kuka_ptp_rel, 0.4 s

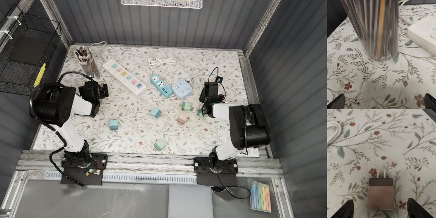R joints 8 87 30 15 23 19, 364 -310 57, 73 -27 -63, -35 -94 -1, 67. L joints -5 100 25 47 -22 -2, 394 333 49, 84 31 -44, 26 -95 -16, 95. Camera -190 -47 900, 47 0 -88, 3 -100 2

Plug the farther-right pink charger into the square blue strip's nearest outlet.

R: PTP_REL {A1 -0.03, A2 -0.15, A3 0.14, A4 -0.61, A5 -0.10, A6 -0.06}
R: GRIP(65.4)
